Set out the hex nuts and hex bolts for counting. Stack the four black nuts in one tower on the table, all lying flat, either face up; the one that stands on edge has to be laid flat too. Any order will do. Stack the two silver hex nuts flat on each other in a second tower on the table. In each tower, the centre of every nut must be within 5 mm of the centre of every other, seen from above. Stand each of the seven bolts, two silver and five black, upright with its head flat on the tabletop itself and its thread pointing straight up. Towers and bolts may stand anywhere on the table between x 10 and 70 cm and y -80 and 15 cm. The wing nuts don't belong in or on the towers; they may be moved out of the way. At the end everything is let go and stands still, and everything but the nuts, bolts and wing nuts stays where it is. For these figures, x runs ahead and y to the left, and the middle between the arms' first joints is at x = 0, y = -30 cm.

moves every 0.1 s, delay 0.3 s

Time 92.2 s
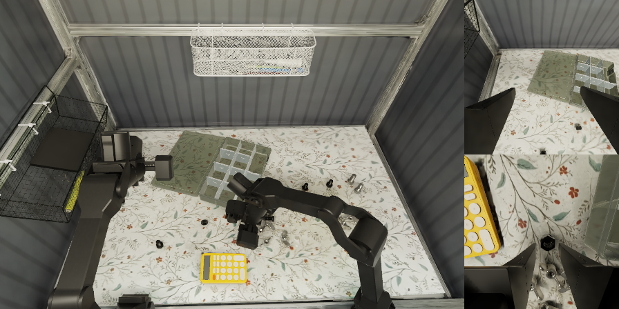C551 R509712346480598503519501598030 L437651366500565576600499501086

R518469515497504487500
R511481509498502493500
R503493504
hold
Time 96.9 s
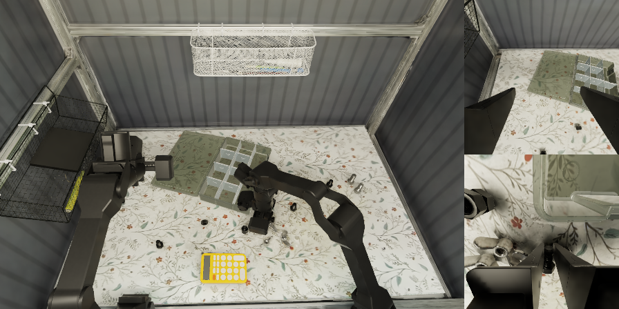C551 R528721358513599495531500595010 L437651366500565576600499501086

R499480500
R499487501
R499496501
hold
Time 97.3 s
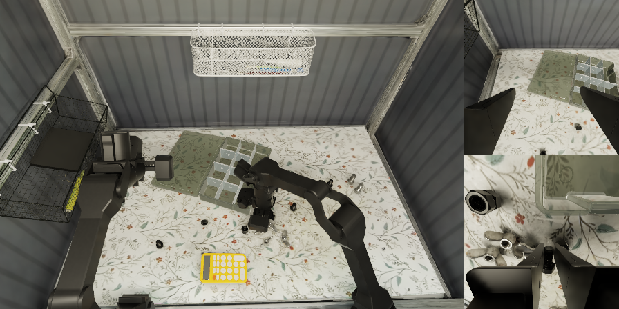C551 R528716358513599495531500595010 L437651366500565576600499501086

hold
hold
hold
R502492511502504503500
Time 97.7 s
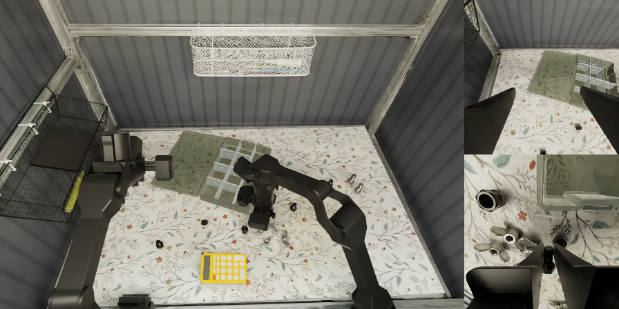C551 R528714358513599495531501595010 L437651366500565576600499501086

R505486521504508506500
R505488523506509509500
R503495517506508509500
R501499514506507509500
R502500515507507509500
R503499515507507509500
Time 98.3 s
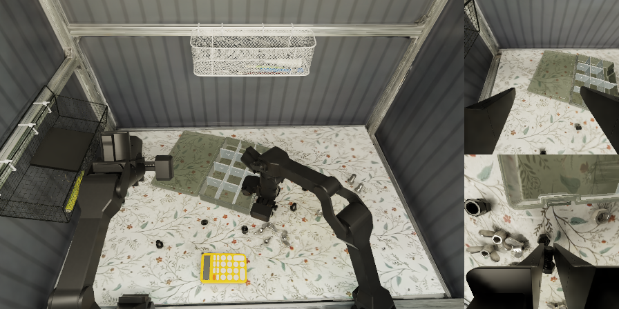C551 R530710365505600500540498592010 L437651366500565576600499501086

R503499515507507509500
R503499514507507510500
R503499515507507510500
R503500514507506509500
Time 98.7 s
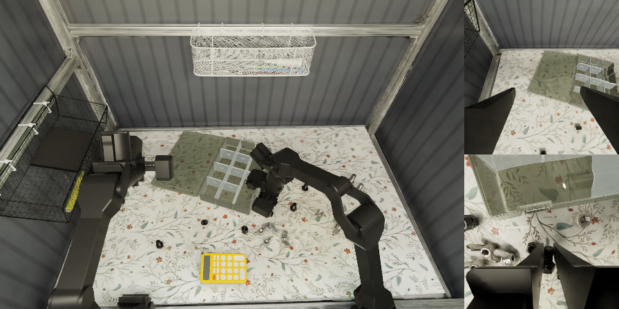C551 R530710371493599509549495587010 L437651366500565576600499501086

R503498515507506509500
R503499514507506510500
R502499515508506510500
R503498516508506510500
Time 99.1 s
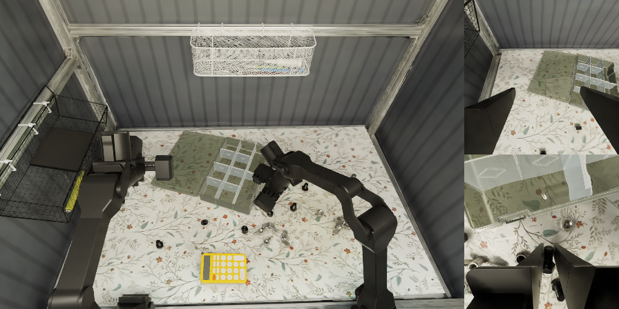C551 R532710377482596520558494581010 L437651366500565576600499501086

R503498516508506509500
R502498515508505510500
R503498515508505510500
R503499514508504510500
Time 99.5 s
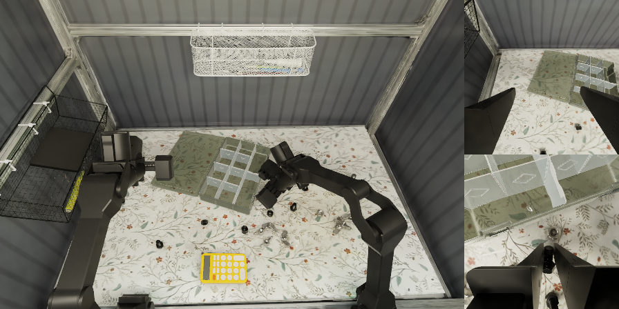C551 R533710383472590532565494575010 L437651366500565576600499501086

R503498515509504509500
R504498515509504509500
R504497515509504510500
R503498515509504510500
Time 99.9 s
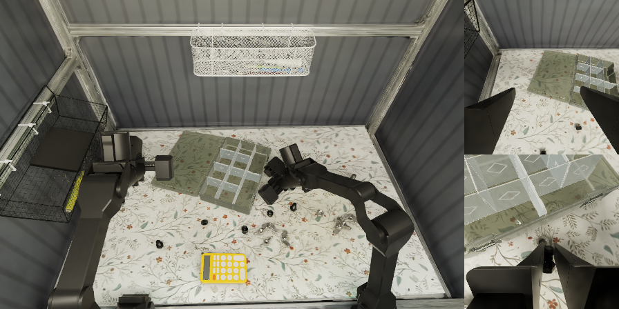C551 R534709388463582544571495570010 L437651366500565576600499501086

R503498515509503510500
R503498515509502510500
R503499514509502509500
R503499514510503509500
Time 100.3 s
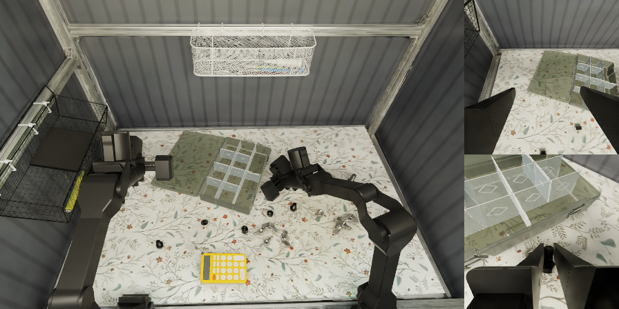C551 R535709394455570556575496565010 L437651366500565576600499501086

R503498515510502509500
R504498514510501509500
R504499514510501509500
R503501513510501509500
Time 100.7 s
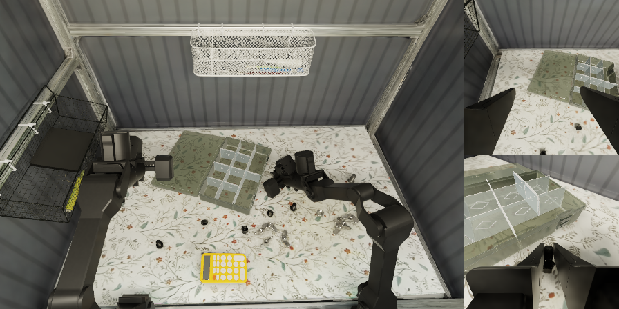C551 R537709400450556566578497562010 L437651366500565576600499501086

R503503513510501509500
R502505509510500509500
R501507505510499509500
R500506502511498508500
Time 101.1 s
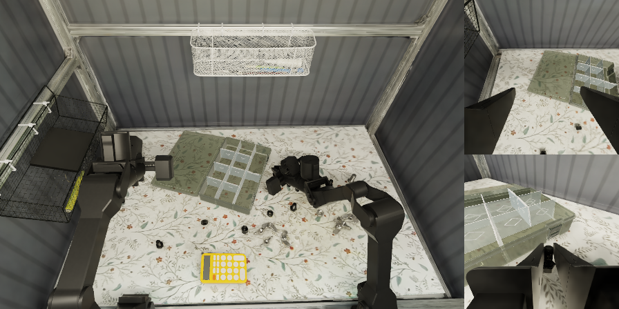C551 R538709405445540573579499561010 L437651366500565576600499501086

R500505501511498508500
R500504500507499504500
R500504500
R499503500
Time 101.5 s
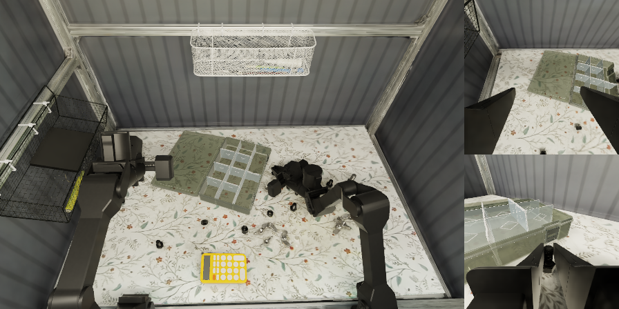C551 R538711407440522577579499562010 L437651366500565576600499501086

R500503500
R500500501500500500518
R501500501500500500518
R501499501500500500513
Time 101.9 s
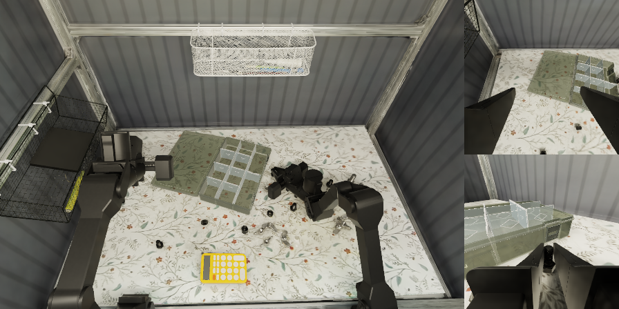C551 R538713407439517577578499562010 L437651366500565576600499501086

hold
R502494498
R503489495
R508478489
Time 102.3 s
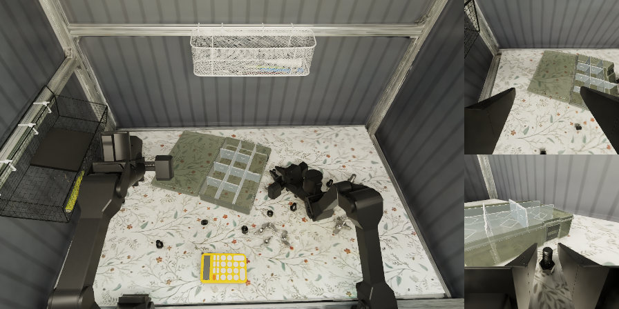C551 R538713407439518577578500562026 L437651366500565576600499501086

R512470485
R507469479494500498512
R499473476488501495512
R495475474485501493505
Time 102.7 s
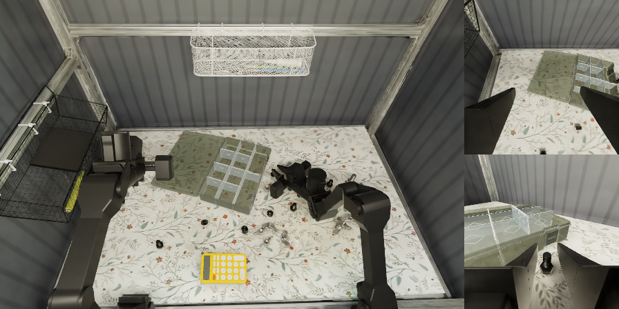C551 R540707405439517577579500562026 L437651366500565576600499501086

R496475474485501492500
R496475473485500491500
R496474473485500491500
R496474473485500490500
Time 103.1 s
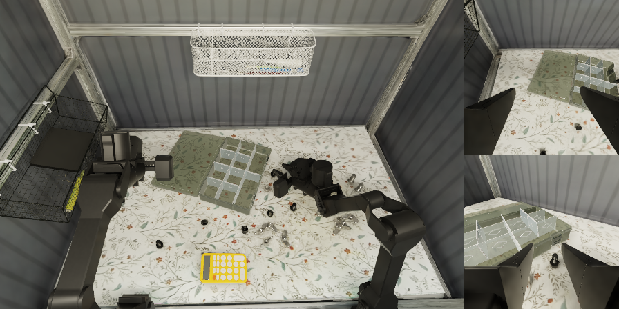C551 R540696395442534574579504561037 L437651366500565576600499501086

R496474473485499490500
R498483484492499494500
R499494495
R501502500
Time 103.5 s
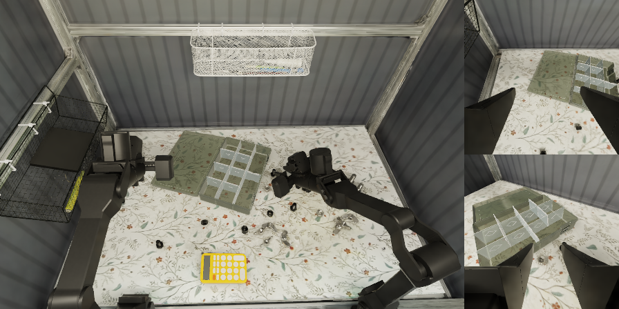C551 R538685385447556564580506560037 L437651366500565576600499501086

hold
hold
hold
hold
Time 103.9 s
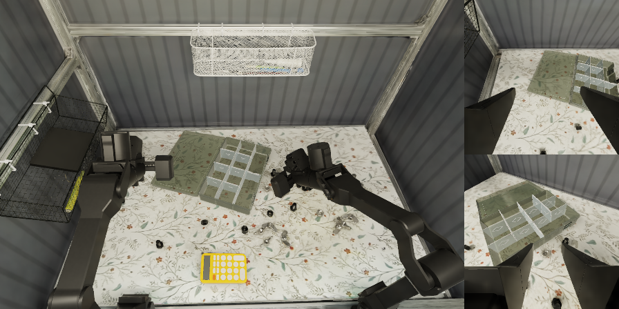C551 R538683382449560561580506560037 L437651366500565576600499501086

R497510496496500498500
R492535482489498491500
R488563464480495482500
R491574452476492476500
R497566450478492476500
R501541465486494483500
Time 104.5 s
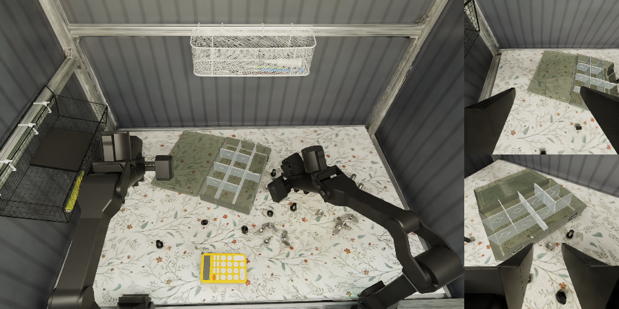C551 R536691377453570554579506561037 L437651366500565576600499501086

R502517485495497492500
R501504497
hold
hold
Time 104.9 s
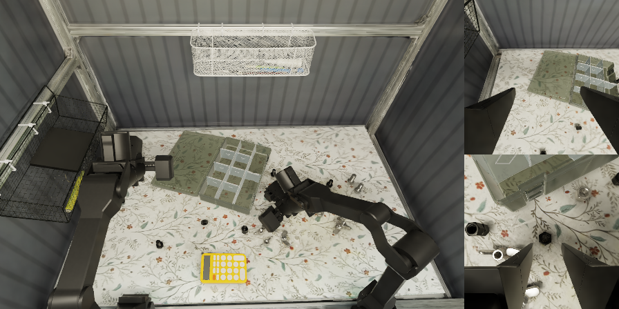C551 R535713361471591530573501568037 L437651366500565576600499501086

hold
R498504502500501500494
R495508503500503500494
R495511503
R496511504500501500505
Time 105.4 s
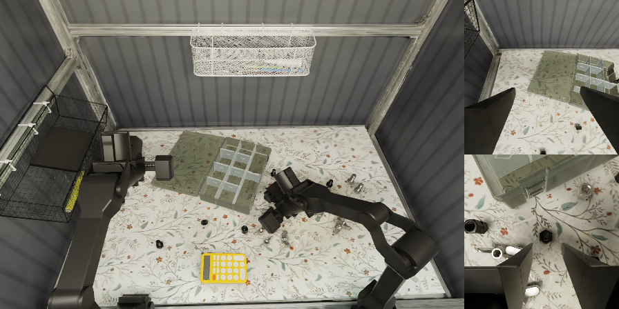C551 R535713361472591530573500568036 L437651366500565576600499501086

R498507503
R499505502
R498506502
R498507502
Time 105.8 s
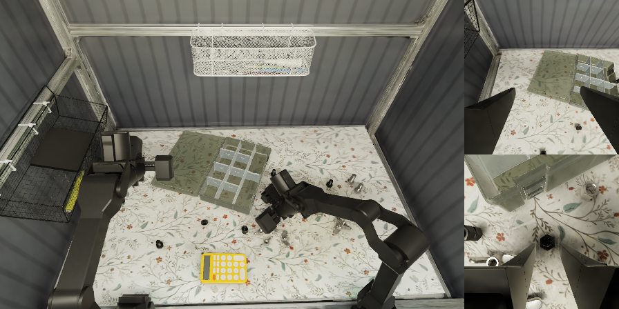C551 R533717362473591531575500566031 L437651366500565576600499501086

R499506501
R499503501
hold
R499501500499500500484
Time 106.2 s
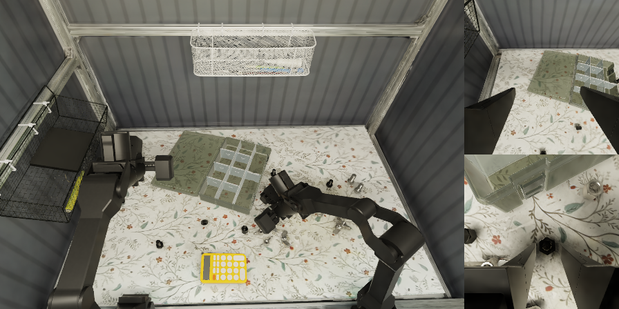C551 R533719363473591531575500567031 L437651366500565576600499501086

R499500500499500500484
R500500500500500500494
hold
hold
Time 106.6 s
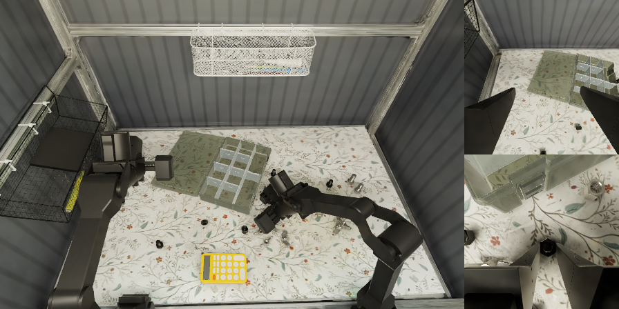C551 R532720363473591531575500567020 L437651366500565576600499501086

hold
R501495499500500500506
R501490498
R502483497
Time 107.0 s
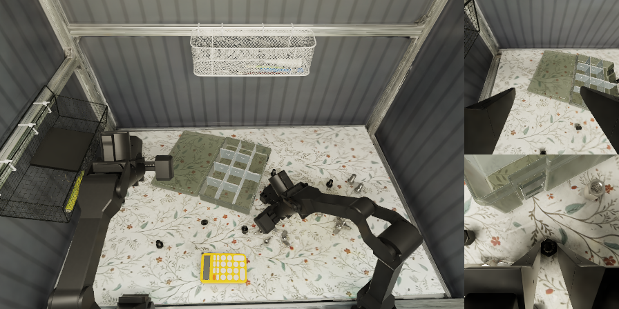C551 R532720363473591531575500567019 L437651366500565576600499501086

R503478497
R502485498
R501495499
hold
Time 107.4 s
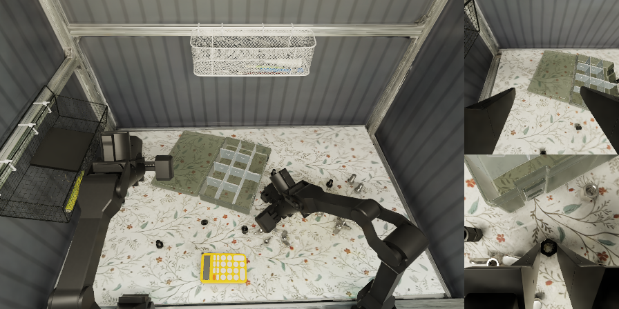C551 R533715362473591530575500567019 L437651366500565576600499501086

hold
R485497492500492500500
R455492471500473500500
R432489451500458500500
R443491453500464500500
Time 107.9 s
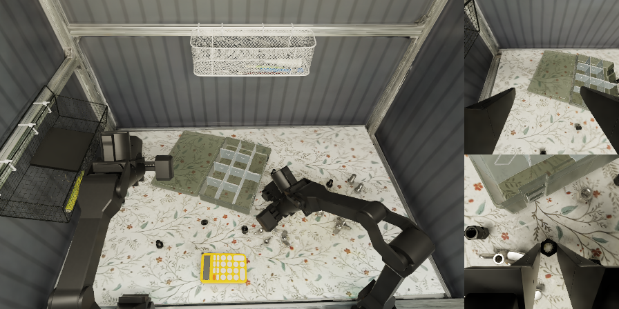C551 R533713361472591530574500567019 L437651366500565576600499501086

R473495476500483500500
R495499495500496500500
hold
hold
